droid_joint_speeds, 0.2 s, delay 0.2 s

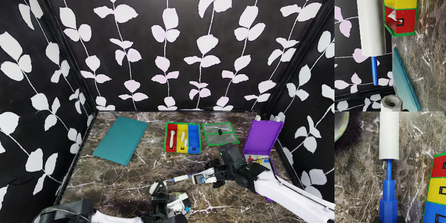R joints 31 76 45 -21 -24 -74, 254 -73 126, 27 63 -72, 85 20 49, 14. L joints -80 83 25 6 -75 42, 202 97 123, 98 2 -22, -22 3 -98, 17. Camera -60 57 836, 70 2 -72, 2 -100 -1

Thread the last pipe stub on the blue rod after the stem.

[0.00, 0.00, 0.00, 0.00, 0.00, 0.00, 1.00, 0.00, 0.00, 0.01, -0.03, 0.00, -0.03, 1.00]
